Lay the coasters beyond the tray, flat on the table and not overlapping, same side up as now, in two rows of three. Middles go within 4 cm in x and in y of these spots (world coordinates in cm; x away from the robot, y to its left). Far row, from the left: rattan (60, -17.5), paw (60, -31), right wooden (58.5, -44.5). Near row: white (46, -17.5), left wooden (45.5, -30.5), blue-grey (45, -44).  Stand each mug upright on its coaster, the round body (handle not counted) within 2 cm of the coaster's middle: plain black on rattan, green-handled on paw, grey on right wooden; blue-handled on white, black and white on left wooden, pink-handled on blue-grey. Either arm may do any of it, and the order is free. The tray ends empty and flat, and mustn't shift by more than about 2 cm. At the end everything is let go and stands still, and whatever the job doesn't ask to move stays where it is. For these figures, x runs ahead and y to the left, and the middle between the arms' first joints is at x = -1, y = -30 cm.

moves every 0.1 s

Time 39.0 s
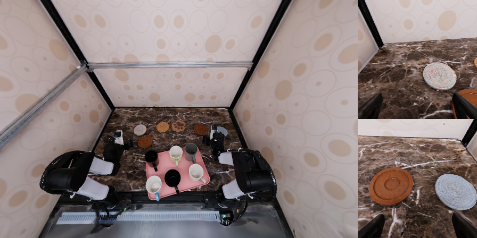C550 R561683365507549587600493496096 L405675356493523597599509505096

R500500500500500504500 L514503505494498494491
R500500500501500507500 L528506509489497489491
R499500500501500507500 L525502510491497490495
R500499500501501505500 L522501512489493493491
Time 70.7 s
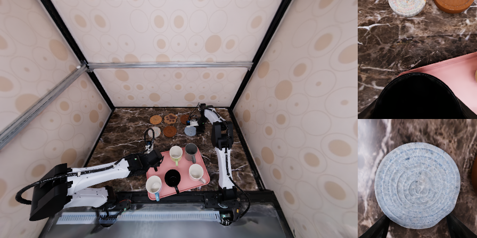C550 R535699385472596499489498599081 L457682321499581559600502499081

R476494498499504503500 L506471498498501498490
R478494498499503503500 L504465509
R481494498499503502500 L501463519503499498490
R489480497499504502500 L500463529504499498490
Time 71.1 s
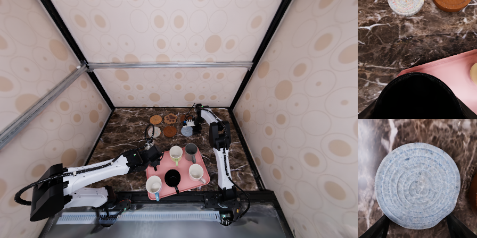C550 R528699384472596498490499599081 L457677322499584553600502498081

R495465496499503502500 L501466534505499497490
R500457496500503502500 L502473530505500498490
R504447494500504503500 L503480531504501499490
R507441489499506504500 L504482533504501499490
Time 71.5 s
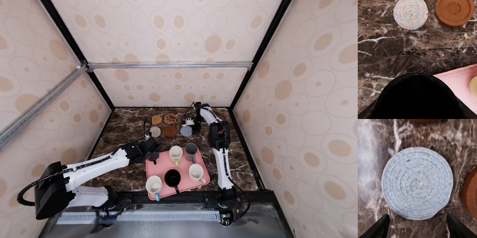C550 R527694383472596498490500600081 L456674329498585553600502499081

R508431488500507505500 L505480539505501497490
R511427481502510506514 L506478541506501496490
R515430473503514507514 L508476542508501495490
R517437465502516508508 L510476543508501495490
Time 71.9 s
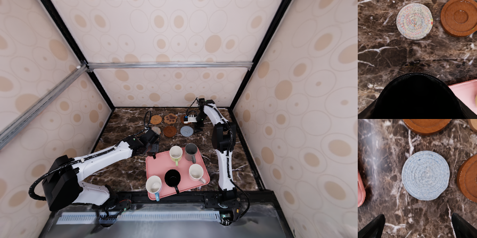C550 R530680377469595498498501600094 L454674338496586551600504500081

R512452476502513507500 L511476535508501495490
R510460479503514507500 L510476535508501495490
R511465476503515507500 L509475537509501496490
R515463466502516507500 L508475543509500496490
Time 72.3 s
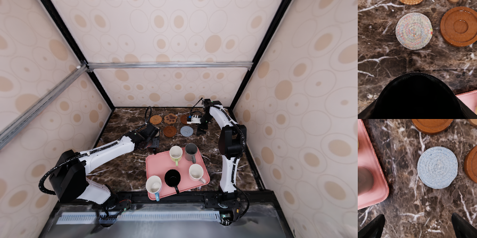C550 R534673367466594500509504600095 L453674346497586550600504499081

R512460478505513507500 L508475537509500496490
R510460479507514507500 L508474537509500495490
R508466474506515507500 L507473538509500495490
R510468463504518508500 L507473543509499495490
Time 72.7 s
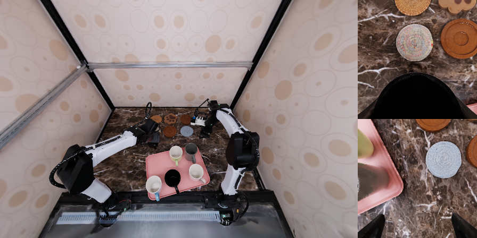C550 R538666358463593505521503598095 L453674354497586551600503500081

R508469475505514507500 L506475536509499496490
R505470476506515507500 L507474536509500496490
R501475472506516508500 L506474537508500496490
R501479460504519508500 L506473544508500496490
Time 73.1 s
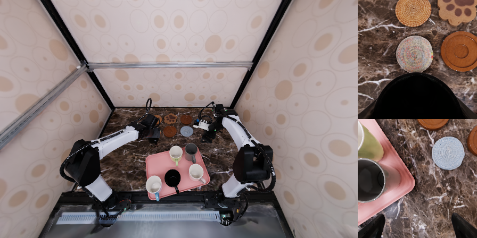C550 R540662349461592511532502595095 L453673361497586551600503500081

R500477473505515507500 L504474535508500497490
R496479476507515507500 L503475532508500497490
R492486474506516508500 L504476532507500497490
R489491462505517509500 L504475540507500497490
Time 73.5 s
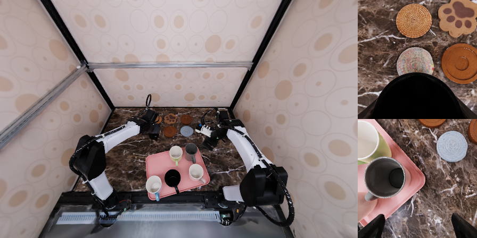C550 R540660338460590519545501589095 L453673369498586551600502501081

R489486474506514507500 L503475534508499497490
R486487478507514507500 L502475532508500497490
R485493480507514507500 L503475530507500498490
R486498476506515507500 L504474533507500497490
